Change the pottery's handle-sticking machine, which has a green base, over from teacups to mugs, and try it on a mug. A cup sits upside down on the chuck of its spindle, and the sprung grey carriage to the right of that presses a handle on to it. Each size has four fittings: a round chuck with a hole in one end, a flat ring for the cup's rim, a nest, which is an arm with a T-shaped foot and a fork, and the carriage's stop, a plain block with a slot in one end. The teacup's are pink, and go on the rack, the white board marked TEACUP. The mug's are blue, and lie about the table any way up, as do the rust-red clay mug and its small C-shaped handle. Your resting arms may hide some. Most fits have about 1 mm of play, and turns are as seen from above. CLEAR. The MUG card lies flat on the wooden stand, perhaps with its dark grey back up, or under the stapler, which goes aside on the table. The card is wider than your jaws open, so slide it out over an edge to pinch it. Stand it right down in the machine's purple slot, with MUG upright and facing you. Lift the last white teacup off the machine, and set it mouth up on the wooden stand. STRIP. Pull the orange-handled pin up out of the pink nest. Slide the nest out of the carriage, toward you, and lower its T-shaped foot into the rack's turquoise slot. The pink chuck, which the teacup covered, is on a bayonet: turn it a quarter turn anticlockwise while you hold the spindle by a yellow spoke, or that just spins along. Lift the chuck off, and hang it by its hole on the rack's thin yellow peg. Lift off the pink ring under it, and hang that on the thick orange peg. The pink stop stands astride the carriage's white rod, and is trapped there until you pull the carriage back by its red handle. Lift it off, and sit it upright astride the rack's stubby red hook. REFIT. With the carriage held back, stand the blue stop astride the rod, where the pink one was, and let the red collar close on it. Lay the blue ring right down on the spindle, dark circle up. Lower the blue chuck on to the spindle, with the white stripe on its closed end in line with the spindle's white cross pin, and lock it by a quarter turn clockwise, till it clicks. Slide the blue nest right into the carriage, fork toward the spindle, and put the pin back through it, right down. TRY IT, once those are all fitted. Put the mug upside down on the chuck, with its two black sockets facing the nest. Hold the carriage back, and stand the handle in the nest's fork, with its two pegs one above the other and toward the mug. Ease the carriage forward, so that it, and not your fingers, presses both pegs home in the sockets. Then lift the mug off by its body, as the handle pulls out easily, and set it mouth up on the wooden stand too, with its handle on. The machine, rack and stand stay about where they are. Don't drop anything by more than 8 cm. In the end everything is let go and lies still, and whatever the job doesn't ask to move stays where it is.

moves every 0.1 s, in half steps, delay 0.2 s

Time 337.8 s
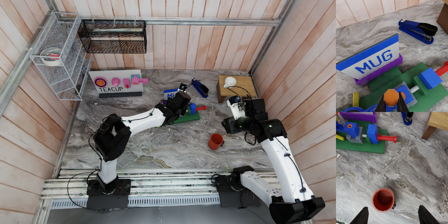C557 R578682354481581555594499533063 L527697397520557580595509469014

L520456506511502483490
L520458506511502483490
L520460506510502486490
L520466506510504486490
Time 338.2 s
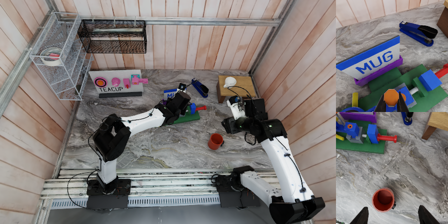C557 R578682354481581555594499533063 L526696398520556581595507471014

L519474504507504488490
L506496498
L481524500494496513490
L473532503492494517490
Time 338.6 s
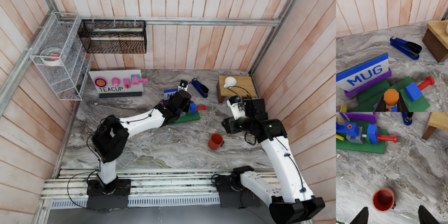C557 R578682354481581555594499533063 L533687398531546583594496467014

L475532502492494517490
L478530500492496517490
L479526502493496514490
L484522501496496512490
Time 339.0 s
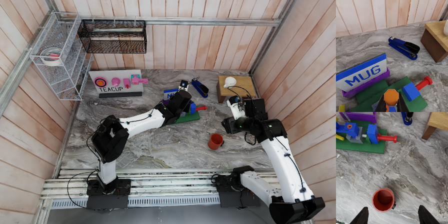C557 R578682354481581555594499533063 L532688397530547583594497467014

L489516502498498508490
L496512501
L500510500
L501510502
